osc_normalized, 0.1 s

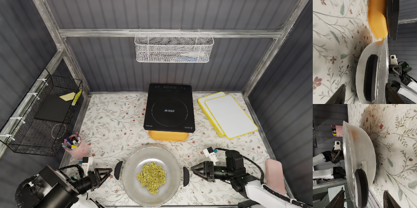R 179 -115 86, 19 92 -35, -3 -35 -94, 49. L 173 297 81, 54 -77 -35, 7 -37 93, 51. Camera -43 62 878, 62 0 -78, 0 -100 -1

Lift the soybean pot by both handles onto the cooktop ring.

[-0.022, 0.060, -0.009, -0.004, -0.003, 0.019, -0.09, 0.000, -0.053, -0.007, -0.009, -0.016, -0.031, -0.10]
